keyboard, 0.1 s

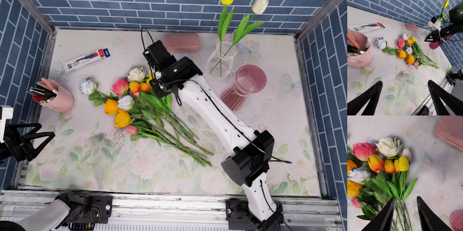R -31 625 282, -18 93 31, 86 -1 51, 44. L -386 552 102, 61 54 57, 79 -49 -37, 92. Camera 747, 1 96 26, 100 -1 0

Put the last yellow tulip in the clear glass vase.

R> a5 f7 w10 i1 j1 x1
